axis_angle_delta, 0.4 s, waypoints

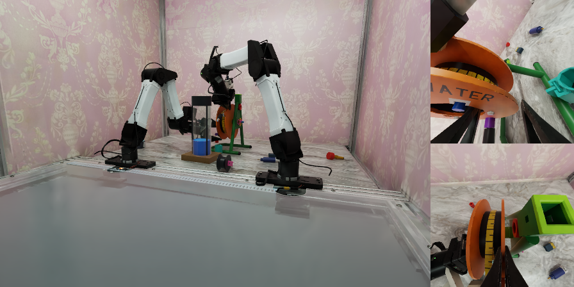R 359 7 218, 71 -12 -69, -12 -99 5, 5. L 364 47 94, 18 -97 -14, -53 2 -85, 63. Camera -796 -343 273, 92 33 -19, 34 -94 0

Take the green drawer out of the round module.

right position: 0.1 0.0 0.3; rotation: 0.50 -0.60 -0.62 0.4; gripper: 0.0
left position: -0.9 5.7 0.3; rotation: 0.71 0.41 0.57 5.4; gripper: 6.0
